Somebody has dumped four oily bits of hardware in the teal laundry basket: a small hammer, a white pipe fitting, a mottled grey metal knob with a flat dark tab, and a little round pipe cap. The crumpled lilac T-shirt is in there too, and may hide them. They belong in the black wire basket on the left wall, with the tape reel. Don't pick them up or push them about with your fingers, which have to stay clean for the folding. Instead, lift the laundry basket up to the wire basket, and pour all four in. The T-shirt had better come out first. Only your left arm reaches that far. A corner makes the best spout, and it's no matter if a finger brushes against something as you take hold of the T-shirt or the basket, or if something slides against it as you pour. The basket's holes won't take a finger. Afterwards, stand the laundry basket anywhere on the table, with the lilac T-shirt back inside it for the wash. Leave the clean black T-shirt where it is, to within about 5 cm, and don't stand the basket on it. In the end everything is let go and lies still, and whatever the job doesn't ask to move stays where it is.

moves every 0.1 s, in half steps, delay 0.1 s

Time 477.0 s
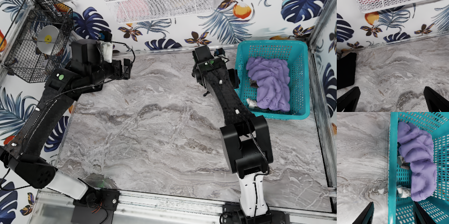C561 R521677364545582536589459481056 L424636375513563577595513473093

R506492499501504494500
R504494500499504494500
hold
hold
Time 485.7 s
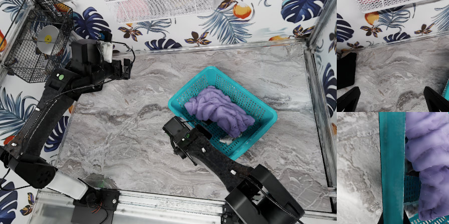C561 R489694318518586548570454556017 L424636375513563577595513473093

R474490499506504513540
R481480506508508513513
R492460499507508511506
R495442491507506509500
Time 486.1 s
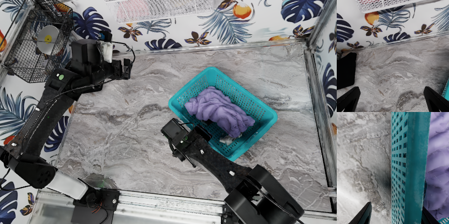C561 R487695316515587547570457557062 L424636375513563577595513473093

R499410476507504507500
R502384469507502507500
R517382476505500507500
R534394480499500508500
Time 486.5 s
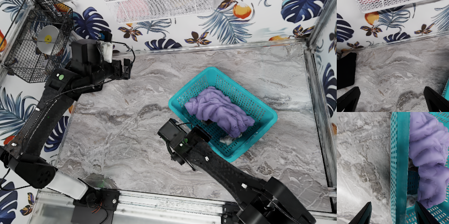C561 R486684313512586549570458558062 L424636375513563577595513473093

R557430503491498509500
R570456526485496510500
R572478543483492512500
R554484548486486514500
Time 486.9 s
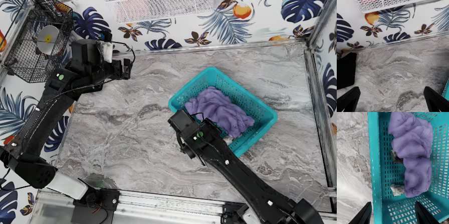C561 R495676314509589544573464558062 L424636375513563577595513473093

R538484546490482515500
R514486534493482511500
R508486531497484510500
R508484533499488510500
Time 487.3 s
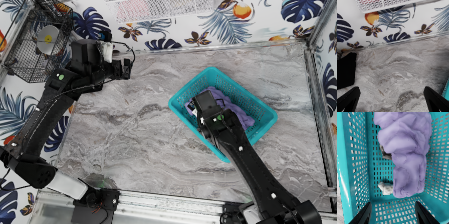C561 R504676319503593536573473563062 L424636375513563577595513473093

R512482535499490510500
R516480534501494510500
R510480529501494508500
R507482523501496508500
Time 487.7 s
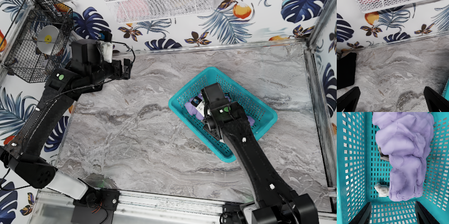C561 R507677322498594533571478567062 L424636375513563577595513473093

R507482523501496506500
R509484521501498506500
R511482521
R508482519
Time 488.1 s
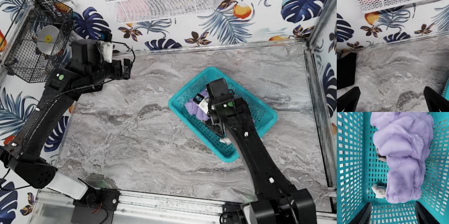C561 R508677324496595532570480569062 L424636375513563577595513473093

R504482516
R502482514
R501482512
R501480512
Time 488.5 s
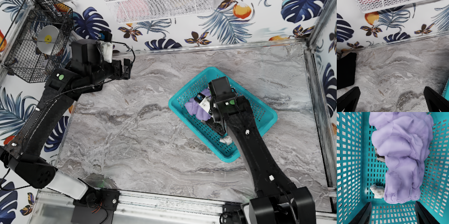C561 R509677325495595531569481569062 L424636375513563577595513473093

R501480512
R501482512
R501484510
R501492506
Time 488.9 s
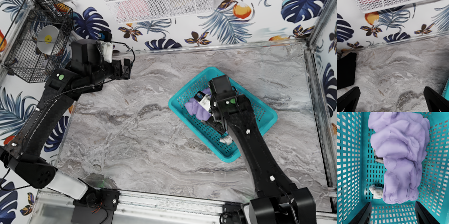C561 R509675326494594533570480569062 L424636375513563577595513473093

hold
hold
hold
hold
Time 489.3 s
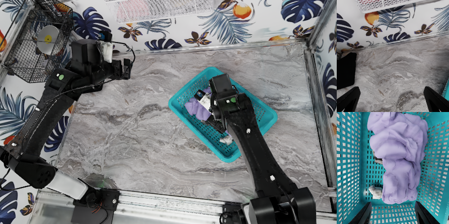C561 R509675327494594533570481569062 L424636375513563577595513473093

hold
R500510502498500502500
R501520506497500504500
R502542514495500507500
R498562518493498509500
R495574521495498507500
R492578519497496504500
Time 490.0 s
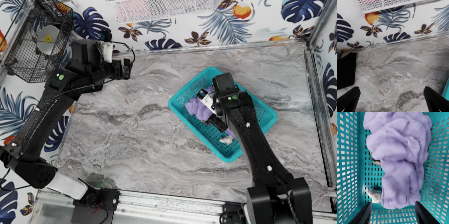C561 R510680328492595529572485568062 L424636375513563577595513473093

R488566520
R491556521
R492536517
R494532513
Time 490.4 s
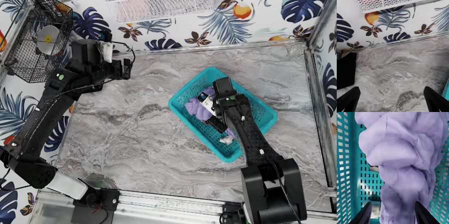C561 R509690331490596527572488569062 L424636375513563577595513473093

R493532511
R495536507
R495536505
R494534503
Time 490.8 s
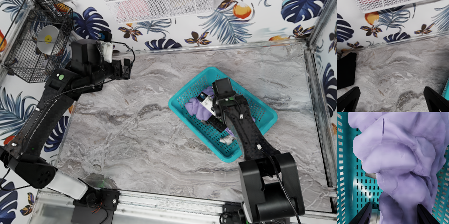C561 R508693333490595529572487568062 L424636375513563577595513473093

R494536503
R494536503
R496536500
R496536500
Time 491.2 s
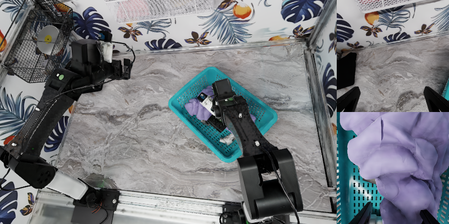C561 R508695334490595529572487568062 L424636375513563577595513473093

R498532496498498498495
R497530494498498498495
R497528492496498499491
R499526490496498499491
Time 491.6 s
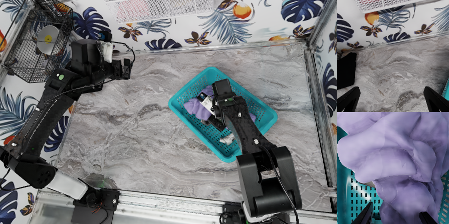C561 R508696335490595530572486568056 L424636375513563577595513473093

R499526490496498499491
R496526486494498499491
R496524484494498499491
R496520484492498499491
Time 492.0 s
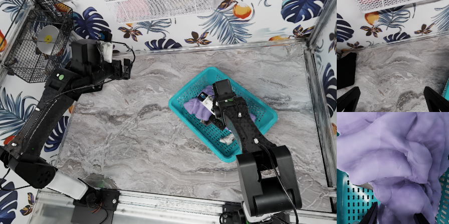C561 R508697336490594532572485568043 L424636375513563577595513473093

R496514484494498501491
R499506488496498500491
R501500492498498500491
R501498494498500500491
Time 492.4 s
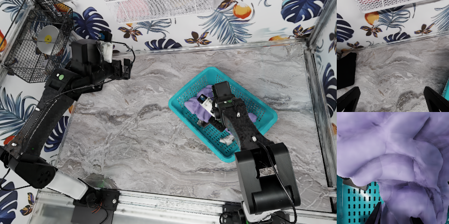C561 R508699335490595530572486568033 L424636375513563577595513473093

R501498496498500500491
R501496496498500500495
R500496500500500500495
R500496500500500500495
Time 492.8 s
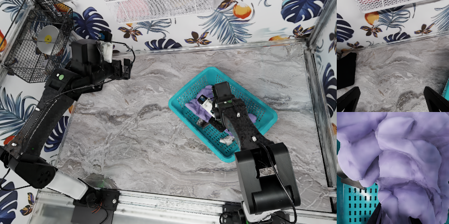C561 R508700334490595529571487569031 L424636375513563577595513473093

R500496500500500500506
R500496500
R500496502
R500496502
R500496502
R500496502
R500496502
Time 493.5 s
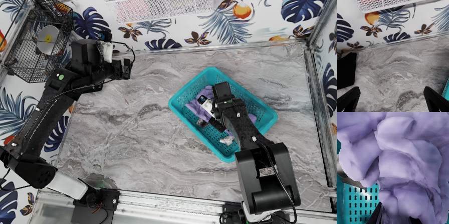C561 R508700334490595528571487569031 L424636375513563577595513473093

R500496502
R500496502
R500496504
R500496504
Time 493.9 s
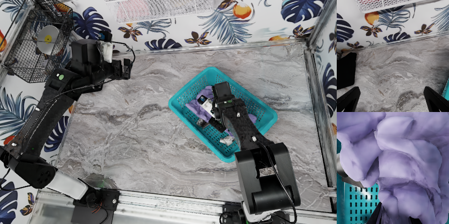C561 R508700334490595528571488569031 L424636375513563577595513473093

R500496504
R500496504
R500496504
R500496504
R500496504
R500496504
R500496504
R500496504
R499496504
R499496504
R500498504
R500498502
R500498502502500500517
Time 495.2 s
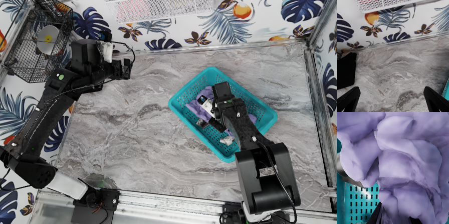C561 R508700334490596528571488569031 L424636375513563577595513473093

R498498502502500500517
R500498502502500500510
R501498506
R501496506
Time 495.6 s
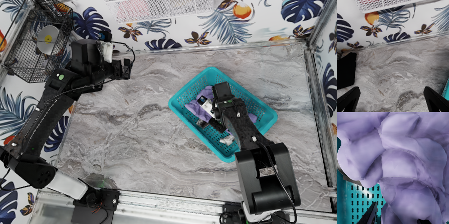C561 R508700333489596527571489569047 L424636375513563577595513473093

R501498506
R503502506
R503508506
R503514506
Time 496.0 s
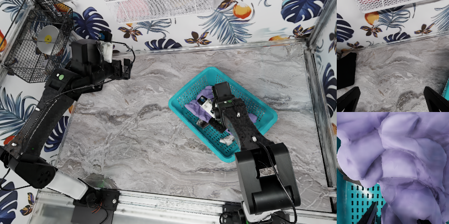C561 R508700333489596527571488569047 L424636375513563577595513473093

R503520506
R502520504
R502524504
R502528502
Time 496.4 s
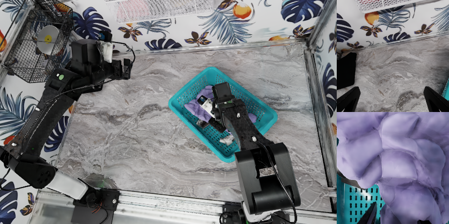C561 R508700334489595529571487569047 L424636375513563577595513473093

R502528500498500498495
R502526500498500498495
R502524498498500498491
R501524496496500499491
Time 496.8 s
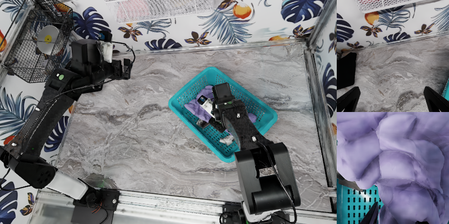C561 R508700335489595530571486569041 L424636375513563577595513473093

R501524496496500499491
R501524496494500499491
R501522494494500499495
R501520494496500499495
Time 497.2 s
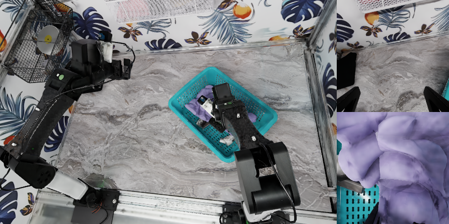C561 R508701335489595530571486569036 L424636375513563577595513473093

R501516494496500499495
R503516494496500499506
R503514494
R503514494
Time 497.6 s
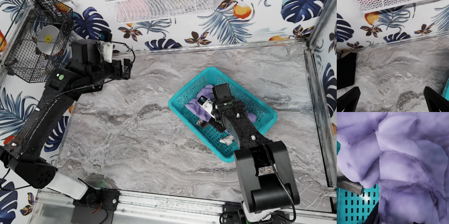C561 R508702335489595530571486569036 L424636375513563577595513473093

R501514494
R501514494
R501514494
R503514494
R503514494
R503514494
R501514492
R501514492
R501514494
R503514494
R503508492 L501502496500504502495
R503504492 L503502492500506502495
R503490492 L508506481501514506491
R501476490 L513504472503522508491
R503450490496502500500 L519498459507534511491
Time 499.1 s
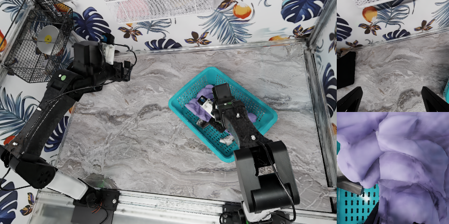C561 R508702335489595530571486569036 L424639374513565575594515470084

R504424487498504500500 L528488448512542513491
R505400489502508502500 L533482445514546512491
R505382491506510501500 L534482447514548512491
R505392493508512501500 L529484460511540509491
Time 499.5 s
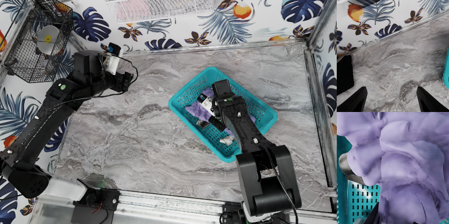C561 R508695334490595529571487569036 L426642367521566572586522454070

R507392493508514503500 L528490462511538509491
R509392489506518503500 L529492460511538509491
R509388493508518503500 L527494458509538509493
R507376495513520504500 L529488456509538509500
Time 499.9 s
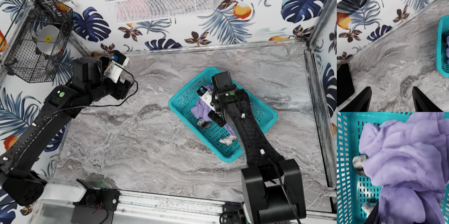C561 R509683334490595530575487565036 L429644361529567569575528441058

R509374493515520504500 L527488456511538509500
R509378491514520502500 L527492454509538509500
R519380494514520502500 L528496450509540511500
R526380495515522504500 L530496450509544511500
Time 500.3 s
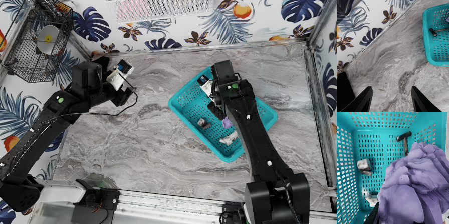C561 R510669335492593535580484559036 L432645356536567564563534430056

R526394495515520504500 L525496455507538509500
R542404499517522504500 L526498452507540511500
R561412502517524504500 L526500448508542513500
R557420503517522504500 L524504449505538511500
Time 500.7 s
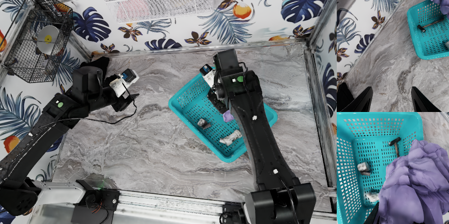C561 R513658336494592539584483552036 L435646351543568559547539421056

R562424510519522504500 L524506451503536512500
R566432516519520504500 L524508453503536512500
R569438518519518504500 L527508454503536512500
R576440525521518503500 L529512454503538512500
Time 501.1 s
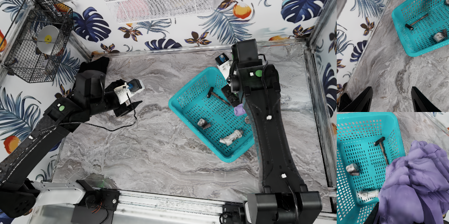C561 R524651339499590544590482540036 L439648345548570553531543415056

R572446527521516503500 L533514456503540512500
R568448530521514503500 L535516457501538512500
R571444535523514503500 L539522461501538512500
R571438539525514503500 L542528463500538514500
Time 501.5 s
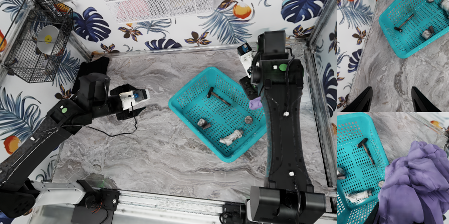C561 R537649341503588547594482529036 L443649340552572547513547413056

R571436539527514503500 L542528467500538514500
R571436539526514501500 L544528468500540514500
R573436539526514501500 L548520468502540514500
R565438538526512501500 L547510470503538510500
